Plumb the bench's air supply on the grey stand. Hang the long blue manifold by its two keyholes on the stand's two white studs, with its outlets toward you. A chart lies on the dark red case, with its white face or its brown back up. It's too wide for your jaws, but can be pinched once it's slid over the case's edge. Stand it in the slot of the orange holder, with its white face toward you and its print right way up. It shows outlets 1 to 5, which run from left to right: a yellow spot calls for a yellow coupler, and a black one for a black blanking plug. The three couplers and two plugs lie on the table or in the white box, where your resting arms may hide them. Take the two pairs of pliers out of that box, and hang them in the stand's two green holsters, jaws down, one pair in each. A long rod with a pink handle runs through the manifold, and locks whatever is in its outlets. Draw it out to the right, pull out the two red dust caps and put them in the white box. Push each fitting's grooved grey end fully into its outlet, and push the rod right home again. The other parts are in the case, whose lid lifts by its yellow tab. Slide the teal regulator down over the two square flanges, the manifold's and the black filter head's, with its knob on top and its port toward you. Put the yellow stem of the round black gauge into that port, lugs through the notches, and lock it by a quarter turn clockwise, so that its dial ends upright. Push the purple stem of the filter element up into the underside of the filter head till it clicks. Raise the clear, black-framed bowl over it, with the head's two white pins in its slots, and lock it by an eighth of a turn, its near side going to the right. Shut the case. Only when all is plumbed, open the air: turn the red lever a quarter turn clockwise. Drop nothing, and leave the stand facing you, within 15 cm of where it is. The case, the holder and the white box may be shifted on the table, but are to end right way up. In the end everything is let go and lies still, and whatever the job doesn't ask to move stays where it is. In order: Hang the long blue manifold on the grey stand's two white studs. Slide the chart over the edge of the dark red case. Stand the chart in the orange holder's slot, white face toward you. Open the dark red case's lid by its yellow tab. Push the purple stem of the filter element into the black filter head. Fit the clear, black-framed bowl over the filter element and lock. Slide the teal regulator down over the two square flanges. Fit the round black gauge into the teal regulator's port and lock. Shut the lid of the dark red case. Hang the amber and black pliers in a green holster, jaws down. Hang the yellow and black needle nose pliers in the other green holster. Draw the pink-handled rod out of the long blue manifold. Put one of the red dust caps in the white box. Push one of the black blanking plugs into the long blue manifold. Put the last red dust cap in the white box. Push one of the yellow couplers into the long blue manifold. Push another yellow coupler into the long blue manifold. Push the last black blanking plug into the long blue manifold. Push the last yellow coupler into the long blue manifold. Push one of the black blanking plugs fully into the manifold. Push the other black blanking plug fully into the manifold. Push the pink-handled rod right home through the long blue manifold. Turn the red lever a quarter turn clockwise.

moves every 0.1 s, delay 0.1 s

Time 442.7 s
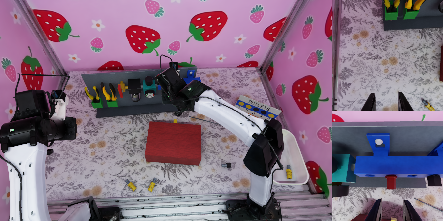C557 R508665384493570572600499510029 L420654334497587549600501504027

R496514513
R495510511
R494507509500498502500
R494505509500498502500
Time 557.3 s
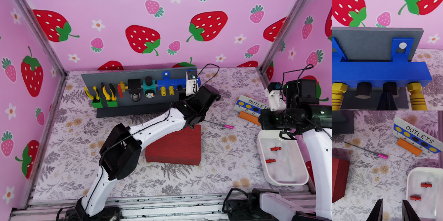C557 R587655344497587550600500505027 L524667390490541591599499511000

L502507494
L502507493
L501507494
L501506495
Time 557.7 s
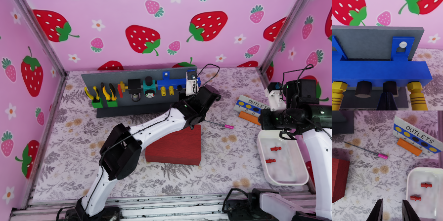C557 R587655344497587550600500505027 L524668390490541591599499511000

L500504496
L499501497
L498500499
L498499499
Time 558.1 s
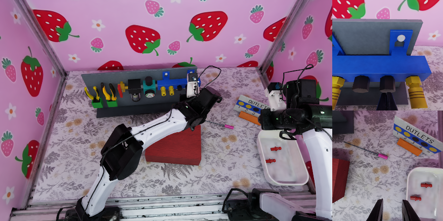C557 R587655344497587550600500505027 L524669389490542590599500511000

L498499500
hold
hold
hold
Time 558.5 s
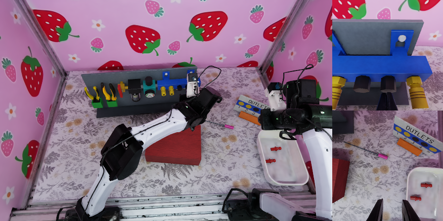C557 R587655344497587550600500505027 L524669389489542590599501512000

L499500503
L499499506
L499499505
L501499507
L502499509501501499500
L503499508
L502497508
L502495508
L502495508
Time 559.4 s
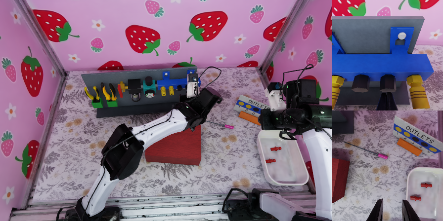C557 R587655344497587550600500505027 L524670389489542590599502511000

L502495507
L502495507
L502495507
L502496505
L502497503
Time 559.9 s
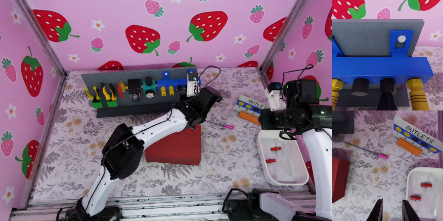C557 R587655344497587550600500505027 L524670390489542590599501511000

L502497503
L501497503
L500497503
L500497503
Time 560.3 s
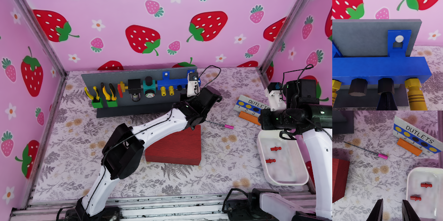C557 R587655344497587550600500505027 L525670390490542590599501510000

L499497502
L499497502
L499497502
L499498502
L499497502
L499497502
L499498502
L499498502
L499498502
L499498502
R497504506500496500500 L499498501
R494508511499492500500 L499498500
R486520525497480499500 L499498496
R478532537495469499500 L499498491
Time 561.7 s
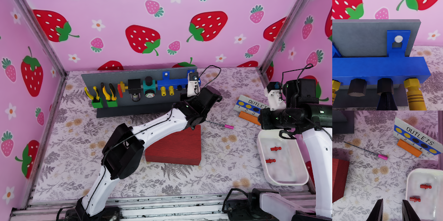C557 R586656347496587549599499510027 L525670390491542590599501510000

R471542545496460500500 L500499482500500500500
R466546547498455501500 L501499472
R462547545501452503500 L489497460497500500500
R460547543504451504500 L478493450494500501500
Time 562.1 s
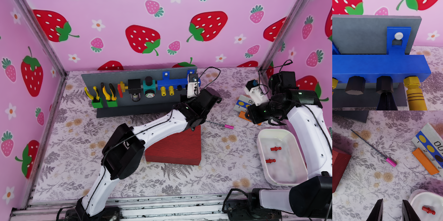C557 R579671360480591536589501546027 L524672389490542590599499511000

R459550537506451506500 L458486447491501501500
R459552532508451508500 L444482450488501501500
R458554526509453510500 L434488451484502502500
R458556522509454511500 L430496454481503503500
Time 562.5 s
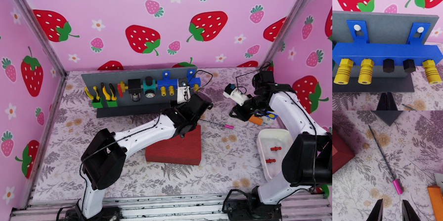C557 R570689371463589525560503580027 L511664378493547588599495511000

R460549516508464510500 L428505453479504505500
R463541511507474508500 L430511451477505506500
R471525507506484507500 L432513448476506506500
R478517503504491506500 L432514447475507507500
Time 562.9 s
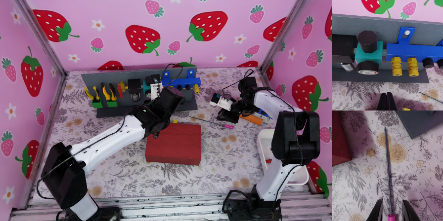C557 R560703376452586518534500594027 L488658370494557582599493512000

R486511500501495505500 L431515445474507507500
R490509496498497504500 L432516444474508507500
R491507494497497504500 L434518443473509507500
R491507493496497504500 L435520441472510507500
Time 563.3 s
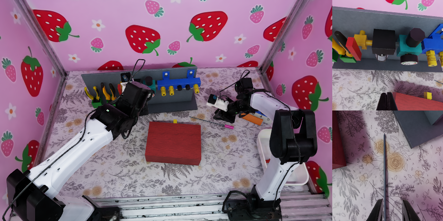C557 R559704378451585520532496595027 L468654363495566575599493513000

R492507492496497504500 L437521440472510507500
R492507492495497504500 L439521439472511506500
R493506492496498503500 L442518438474511505500
R495503493497499502500 L445515439477512503500
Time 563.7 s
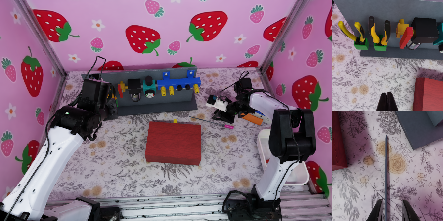C557 R557706377448584518530498595027 L441653353492578562599498515000

R497501495 L451509441482512502500
R499500496 L456506444485513501500
R501500497 L474506452488513500500
R501500498 L490508461489514498500
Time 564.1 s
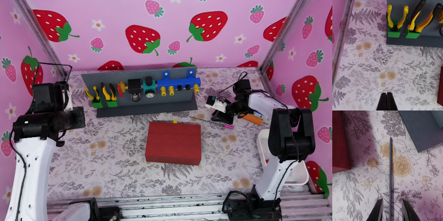C557 R556706376447583517530500595027 L417651341488582556598502517000

L509511470490514497500
L517511476491512496500
L519511479492509496500
L518510480492506496500
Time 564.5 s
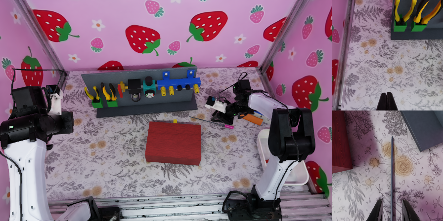C557 R556706376447583516530501595027 L416652339492583555600503509000

L516510480493505496500
L515510480493504496500
L514509482493503497500
L511510485493502497500
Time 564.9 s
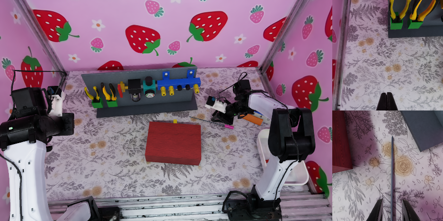C557 R556706376447583516530501595027 L417651337494584554600502507000

L507510489494501498500
L503509493495500498500
L502506497
L501504499
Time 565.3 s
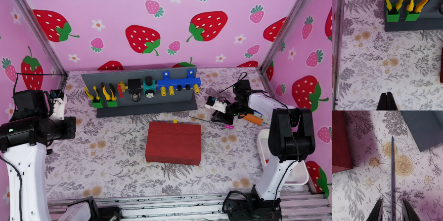C557 R556706376447583516530501595027 L419653334497587550600501505000

L500502501
L499502501
L499501501
L499501502
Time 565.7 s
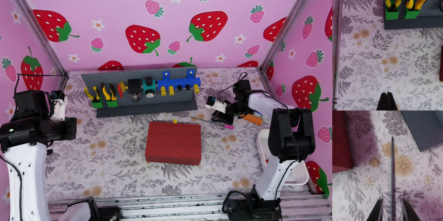C557 R556706376447583516530501595027 L420654334497587549600500505000

hold
hold
hold
hold
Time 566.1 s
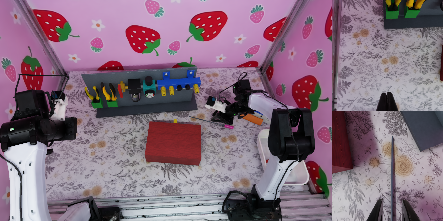C557 R556706376447583516530501595027 L420654334497587548600500505000

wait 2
R497505502
R495509502
R493512503
R493511504
R493511505
R494513504
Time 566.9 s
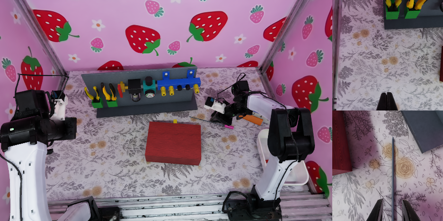C557 R555707376447583517530500595027 L419654334497587549600500505000

R494516503
R493519502499501500500
R493520503
R494518503
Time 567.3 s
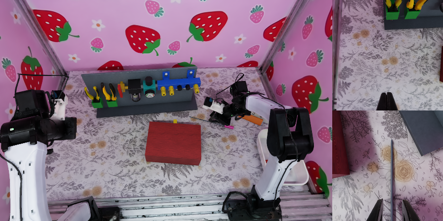C557 R554709376447583518531499595027 L419654334497587549600500505000

R496514504
R497512503
R498511502
R498511501
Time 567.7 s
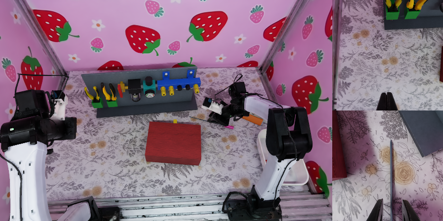C557 R553710377447583519532499595027 L419654334497587549600500505000

R498511500
R498510500
R498506500
R499502500
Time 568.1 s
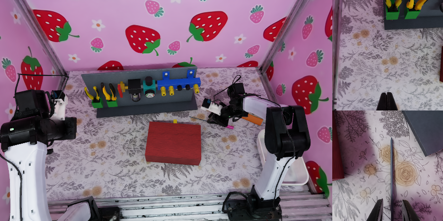C557 R553713377447583517531500595027 L419654334497587549600500505000

hold
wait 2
R498503500
R497505501
R496507502
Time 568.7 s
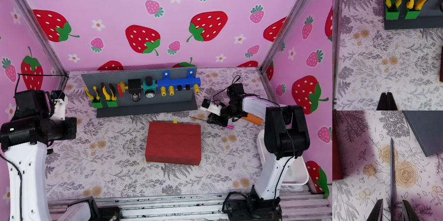C557 R552713377447583517531500595027 L419654334497587549600500505000

R495508502
R495508502
R495508502
R497505502
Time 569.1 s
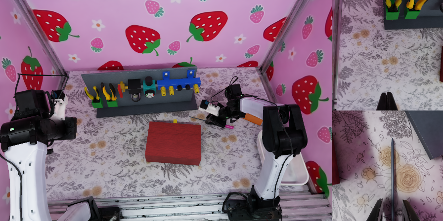C557 R550716378447583517531500595027 L419654334497587549600500505000

R499503502
hold
hold
hold
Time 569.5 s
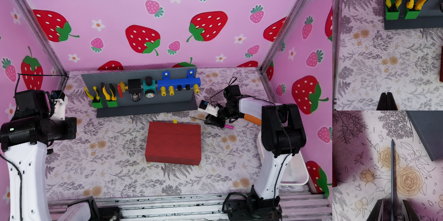C557 R550716378447583517531500595027 L419654334497587549600500505000

hold
R500500500499500500473
R500500500500500500473
R500500500500500500491
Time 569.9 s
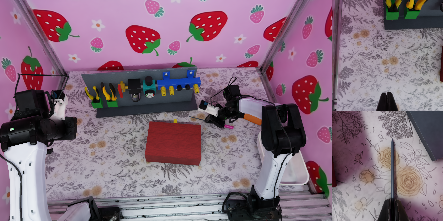C557 R550717378447583517531500595003 L419654334497587549600500505000

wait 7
R503496500
R506492499
R512481497
R517470494
R523454494505497499498
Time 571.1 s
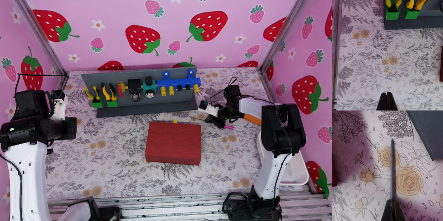C557 R552716376448584515531503595003 L419654334497587549600500505000

R525439495510493499498
R523424501519487500498
R521418503524482499498
R520420509527477499498
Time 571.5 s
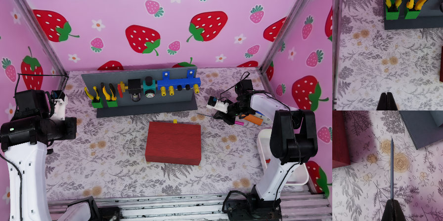C557 R560700377449583522525490596003 L419654334497587549600500505000

R519424515529474499498
R518432528528474500498
R517440535525476500498
R512455542519480501498
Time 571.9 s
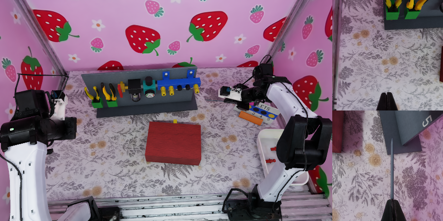C557 R568677388445576535504461592003 L419654334497587549600500505000

R509470543513483501498
R495482531507487501498
R485484520505490502498
R478487504502493502498
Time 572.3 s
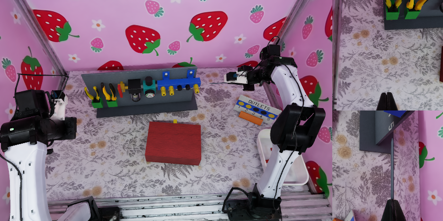C557 R570672403442573537493450587003 L419654334497587549600500505000

R474488498501495503498
R477491495501496503498
R484492496500498503498
R492492497
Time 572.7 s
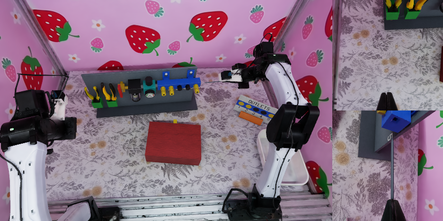C557 R563671403440572534489451586003 L419654334497587549600500505000

R496491498
R497491498
R497491498
R497491498
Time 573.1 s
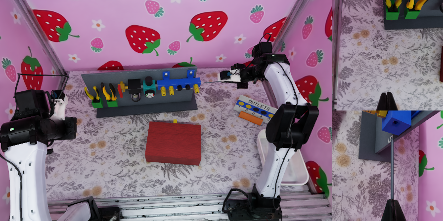C557 R563671403440572534490451587003 L419654334497587549600500505000

R497491498
R497491498
R497492498
R498492499
R499493499
R499494499
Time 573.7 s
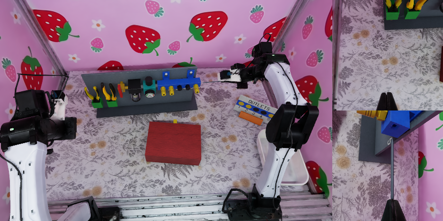C557 R562670403438571533490451587003 L419654334497587549600500505000

R500494499
R500495499
R500498500
hold
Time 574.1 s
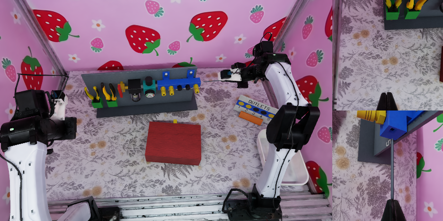C557 R562669402438571534490449586003 L419654334497587549600500505000

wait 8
R498501500
R497501499
R495500499
R495499499
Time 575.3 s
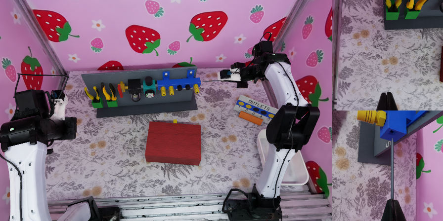C557 R561669402438571534490450586003 L419654334497587549600500505000

R497499500
hold
hold
R502499500
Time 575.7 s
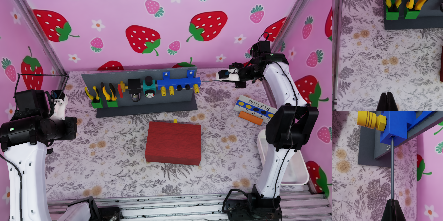C557 R560669402437570533490450586003 L419654334497587549600500505000

hold
hold
R502498500
R502498500
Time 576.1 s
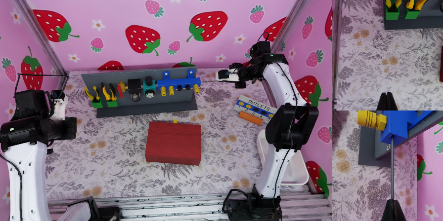C557 R560669402437570533490450586003 L419654334497587549600500505000

R501498500
hold
hold
hold
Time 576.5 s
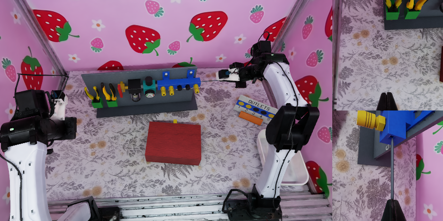C557 R560668402438571534490450586003 L419654334497587549600500505000

hold
R497501500
R495501499
R492501499
R490499499
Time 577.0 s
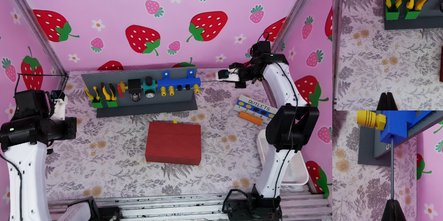C557 R559669402438571534490450586003 L419654334497587549600500505000

R492498500
R495499500
R498500500
hold
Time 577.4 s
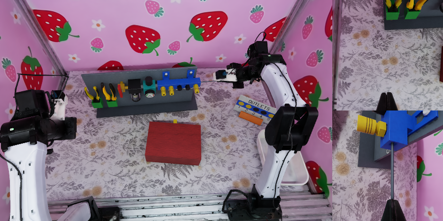C557 R558669402438571534490450586003 L419654334497587549600500505000

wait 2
R498499500
R497499500
R493499500501501500497
R489499499
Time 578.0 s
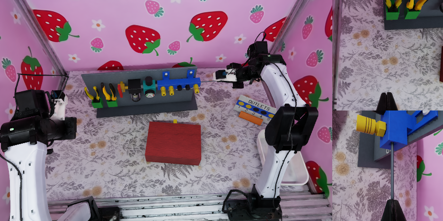C557 R557669402438571535490450586003 L419654334497587549600500505000

R487499499
R486499500
R487500500
R489500500
